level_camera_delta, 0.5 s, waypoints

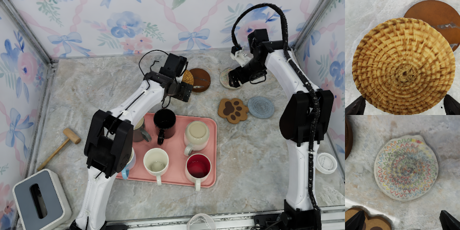R 277 769 560, -13 96 25, 89 0 45, 93. L 13 764 513, 21 84 50, 92 1 -40, 91. Camera 834, 0 89 46, 100 0 0

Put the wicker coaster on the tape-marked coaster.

R500500500501500500501 L566497539515512492489
